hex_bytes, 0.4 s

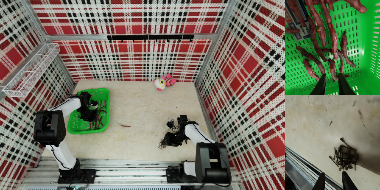R 140 830 297, -57 82 -4, 82 57 5, 26. L -348 831 461, 15 99 1, 98 -15 -12, 19. Camera 878, 0 77 64, 100 0 0

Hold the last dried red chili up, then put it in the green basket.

A285ED7338C38DF8EBB2087E9D251287C803DECC7A
